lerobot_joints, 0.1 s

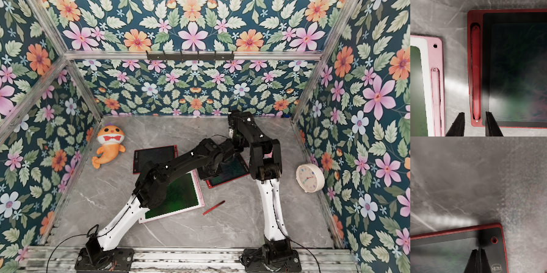R joints 11 143 125 -73 0 1, 470 -214 28, -3 -1 -100, 18 -98 0, 0. L joints -51 148 137 -78 -8 -72, 328 -70 42, 12 9 -99, 35 -94 -5, 22. Camera -131 -67 898, 63 1 -78, 1 -100 0
{"right_j1.pos": 11.4, "right_j2.pos": 143.2, "right_j3.pos": 125.5, "right_j4.pos": -73.0, "right_j5.pos": 0.4, "right_j6.pos": 0.9, "right_grip.pos": 0, "left_j1.pos": -51.0, "left_j2.pos": 147.9, "left_j3.pos": 136.9, "left_j4.pos": -78.4, "left_j5.pos": -8.3, "left_j6.pos": -72.3, "left_grip.pos": 24}

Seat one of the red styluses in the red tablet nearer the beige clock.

{"right_j1.pos": 11.4, "right_j2.pos": 142.2, "right_j3.pos": 128.2, "right_j4.pos": -75.8, "right_j5.pos": 0.5, "right_j6.pos": 0.8, "right_grip.pos": 0, "left_j1.pos": -50.8, "left_j2.pos": 145.8, "left_j3.pos": 137.2, "left_j4.pos": -78.4, "left_j5.pos": -9.1, "left_j6.pos": -72.1, "left_grip.pos": 26}
